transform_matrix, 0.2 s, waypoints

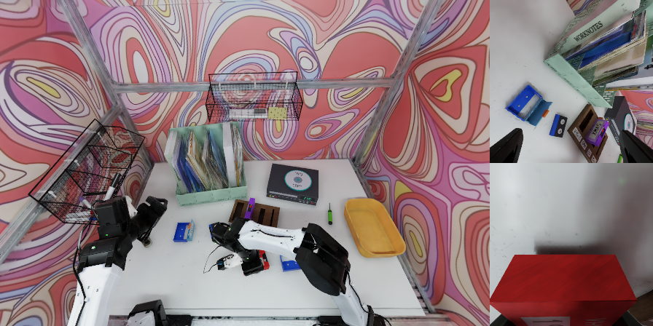R 196 -1 36, 6 -22 -97, 97 25 1, 66. L 280 318 243, 79 -10 -61, 45 -59 67, 89. Camera -89 3 843, 70 3 -71, 1 -100 -3
right matrix: -0.241 0.969 0.062 0.196 0.943 0.249 -0.222 -0.001 -0.230 0.005 -0.973 0.036; gripper: 0.066
left matrix: 0.422 0.448 0.788 0.280 0.804 -0.587 -0.097 0.318 0.419 0.674 -0.608 0.243; gripper: 0.089

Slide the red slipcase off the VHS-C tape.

right matrix: -0.240 0.970 0.044 0.197 0.958 0.244 -0.150 0.000 -0.156 0.006 -0.988 0.038; gripper: 0.024
left matrix: 0.430 0.437 0.790 0.280 0.799 -0.591 -0.108 0.318 0.420 0.678 -0.603 0.244
